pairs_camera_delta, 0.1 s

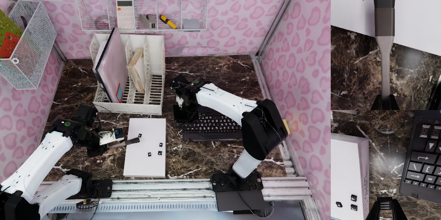R 62 55 857, -21 53 82, 97 2 23, 16. L -240 153 817, 28 40 87, 27 84 -47, 10. Camera 875, -2 -50 -87

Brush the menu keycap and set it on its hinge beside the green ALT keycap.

R: position x=+37 y=-22 z=+19 rotation rx=+1.4 ry=+5.3 rz=-2.0 grip=-5 | L: position x=+2 y=+11 z=-1 rotation rx=-1.4 ry=+1.6 rz=+0.8 grip=-10
